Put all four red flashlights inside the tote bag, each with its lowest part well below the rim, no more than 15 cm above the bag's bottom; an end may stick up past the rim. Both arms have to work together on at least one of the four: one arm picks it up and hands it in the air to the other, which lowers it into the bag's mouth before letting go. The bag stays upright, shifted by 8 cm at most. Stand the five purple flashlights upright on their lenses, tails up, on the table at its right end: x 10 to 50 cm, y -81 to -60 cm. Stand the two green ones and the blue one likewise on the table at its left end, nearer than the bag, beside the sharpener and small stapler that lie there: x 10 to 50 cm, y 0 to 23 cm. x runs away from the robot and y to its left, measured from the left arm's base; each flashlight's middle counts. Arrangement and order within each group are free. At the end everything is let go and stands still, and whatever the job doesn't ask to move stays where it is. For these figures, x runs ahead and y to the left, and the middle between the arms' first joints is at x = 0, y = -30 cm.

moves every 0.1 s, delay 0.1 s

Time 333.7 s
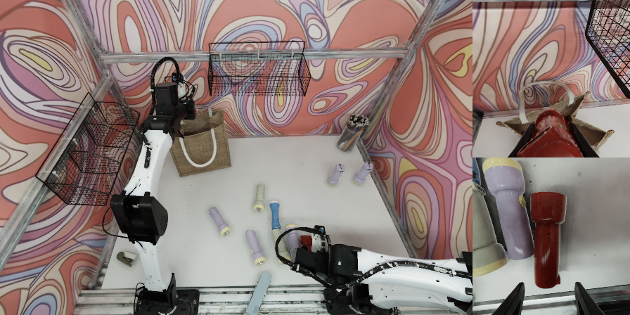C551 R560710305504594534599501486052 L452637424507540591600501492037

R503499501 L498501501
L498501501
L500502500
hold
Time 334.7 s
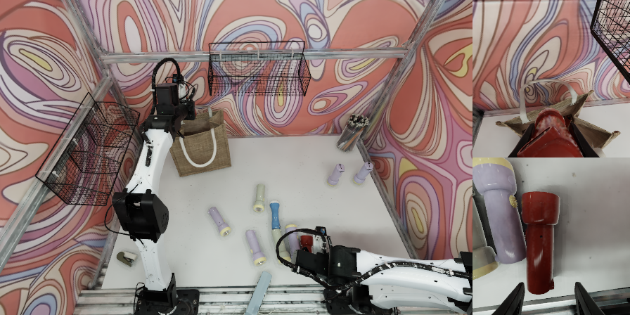C551 R562713305507593535599498486052 L451641426506544590600501492037

R488521505501500504500 L498534503486500500490
R488523505501500505500 L498532502486500500490
R491520504501500504500 L499523502489500500490
R490515504500500504500 L499528501488500500490
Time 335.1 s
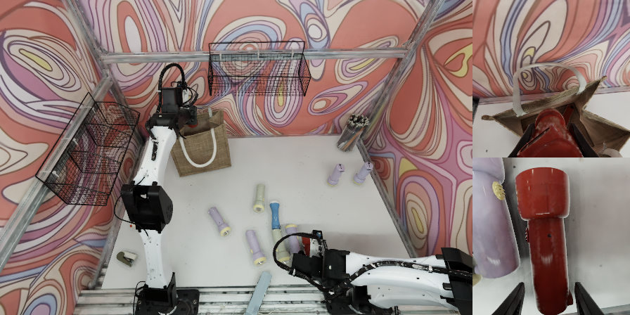C551 R562721305508593534599496486052 L450653429505555583600501493037

R488509505501500505500 L499530499487500500490
R490506504501500504500 L499523499490500500490
R494504503 L499519498491500500490
R495502503 L499511495494500500490
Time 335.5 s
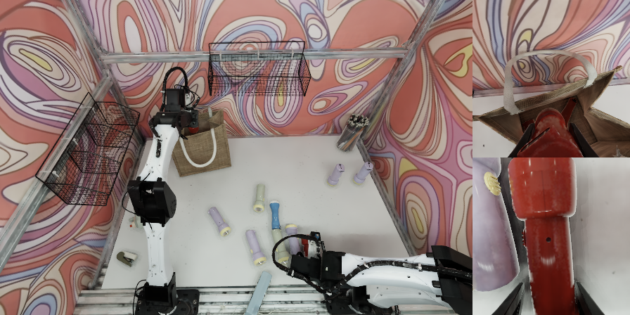C551 R560724305506593535599498486052 L450661431505563577600501493037

R495501503 L500503496496500500490
R496501503 L500500496
R496501502 L500499496
R497501502500500501460 L500500497498501499517
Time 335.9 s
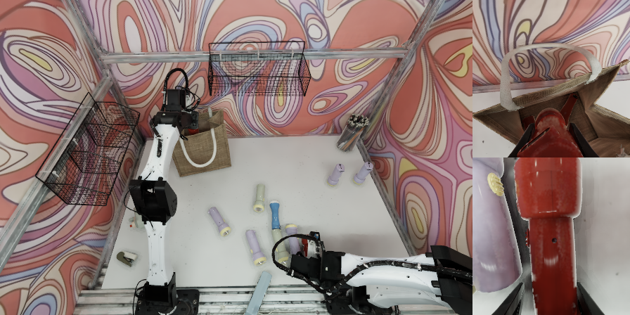C551 R560724305506593535599499486052 L450663430505565576600501493037

R498500501499500500460 L500501497498501499517
R499500501499500500465 L500501497499501500516
R499500500499499500465 L501503497
R499500499499499500465 L502505497
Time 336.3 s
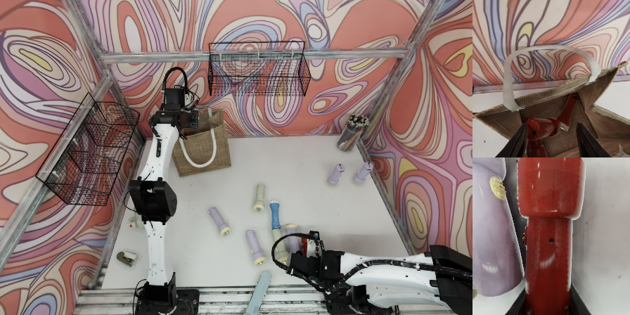C551 R559725306505593536599500486036 L449662430505565576600501493052

L502505497
R498485499500499501490 L501495491
R498470498 L500485485498500499500
R489453507504493505490 L502473475498502496500
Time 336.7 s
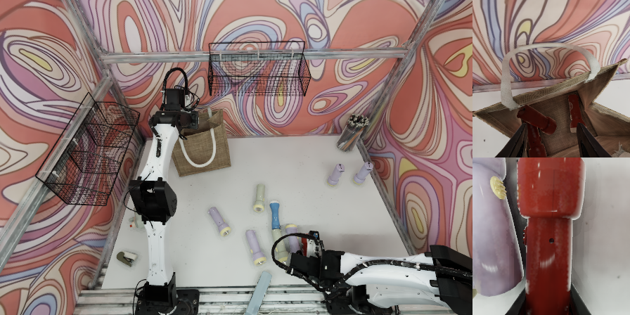C551 R559724306506593535599499486036 L450663429505566575600501492053

R482444517508488508490 L504459467499504493500
R480453525510485507490 L507453465500506490500
R481464530511484505490 L510452465502507488500
R479472531511484503490 L513460468502507488500
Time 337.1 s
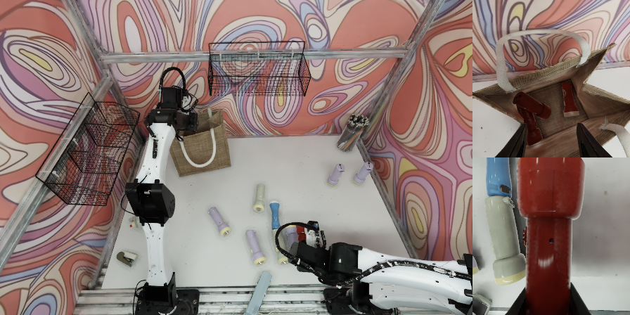C551 R553709311493591540599510496036 L451660422512571570599495488053

R473473533511484506490 L516473469500507487500
R464469536512483509490 L518485471498507487500
R459469538513483511490 L517490473497507487500
R465475527510486510490 L512489481499505490500
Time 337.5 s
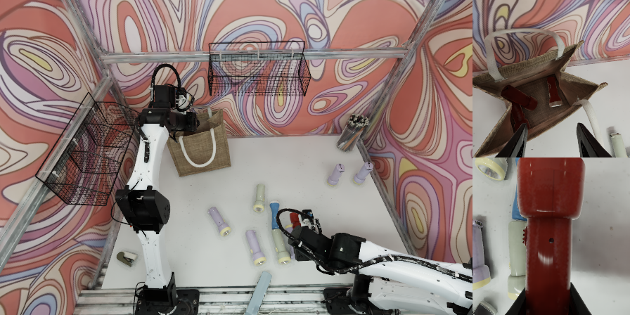C551 R549704320487588546599510509036 L454654414524570567597484481053

R464474528510486511490 L512485481500505490508
R462471531510486512490 L514484479500506489508
R457468538512485514490 L516484475500506488500
R462470530511487513490 L513483480501505490500
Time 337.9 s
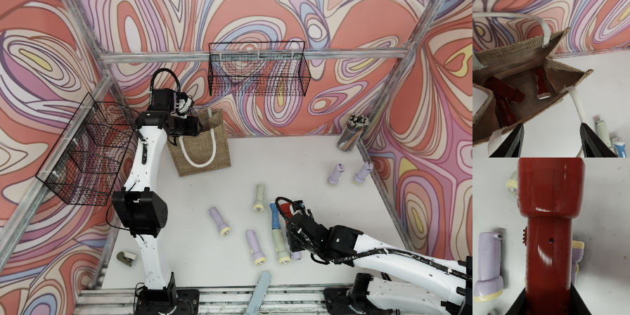C551 R543701327478585548597513521036 L458656409534571562594475477060

R460468530511486514490 L514482481502505489506
R459466533512486514490 L515482481502506489506
R455463539513485515490 L516486477501506488500
R461466531512487514490 L513484483502505490500
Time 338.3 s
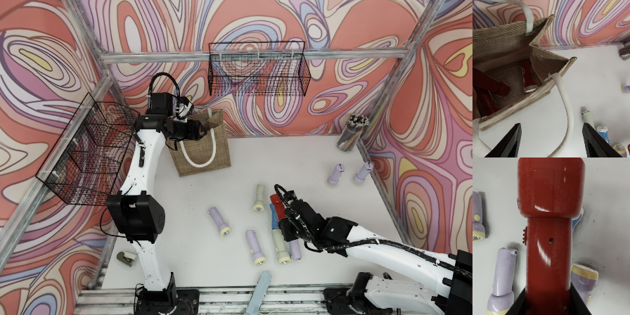C551 R536698336468581550593517532036 L462656403544570557590465473065

R460464531512487514490 L514482482502505489506
R459462533513486515490 L515482482502506489506
R456460539514485515490 L517485477501506488500
R463463531513488514490 L514484482502505490500
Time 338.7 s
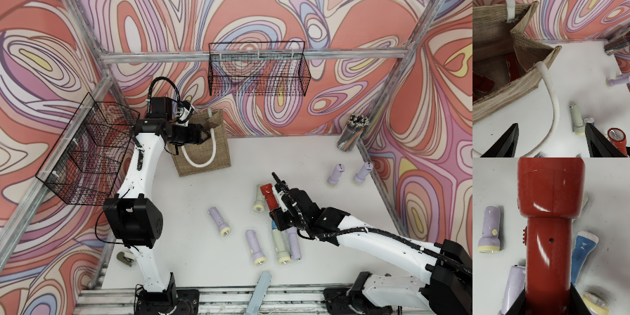C551 R528695344458576550588521542036 L465657398553567552585457470071

R461461531513487514490 L515484481502505489500
R460459532513486515490 L517484481502506488500
R456457539514485516490 L519486477501507487500
R464461531513488514490 L516485482502506490500
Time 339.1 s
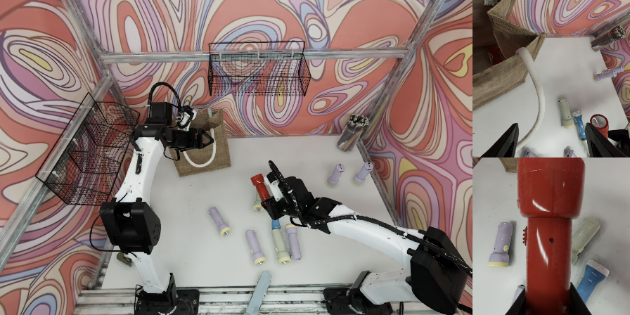C551 R521691353449570550582523552036 L469657393561563547579448468071

R463460529513487514490 L517484482502506490500
R461459530514486515490 L520485480502507489500
R460458533514486515490 L521487478501507489500
R462459532514486515490 L522488480501507489500
